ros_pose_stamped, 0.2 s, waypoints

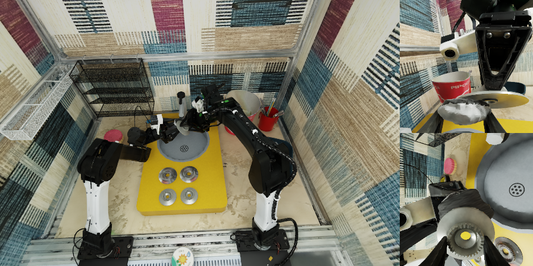R 395 -25 257, 23 72 -65, 11 -68 -72, 42. L 426 10 236, 20 -94 26, -96 -25 -16, 45. Camera -147 -75 853, 64 -1 -77, -4 -100 -2
right_pose: {position: {x: 0.3949, y: -0.0245, z: 0.2567}, orientation: {x: -0.909, y: -0.005, z: -0.127, w: 0.397}}
right_gripper: {position: 0.0423}
left_pose: {position: {x: 0.4256, y: 0.0103, z: 0.2357}, orientation: {x: 0.439, y: -0.420, z: 0.657, w: 0.447}}
left_gripper: {position: 0.0454}

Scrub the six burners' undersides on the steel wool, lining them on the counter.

right_pose: {position: {x: 0.4056, y: -0.0367, z: 0.2414}, orientation: {x: -0.907, y: -0.013, z: -0.122, w: 0.402}}
right_gripper: {position: 0.0278}
left_pose: {position: {x: 0.4260, y: 0.0104, z: 0.2368}, orientation: {x: 0.437, y: -0.420, z: 0.659, w: 0.445}}
left_gripper: {position: 0.0405}
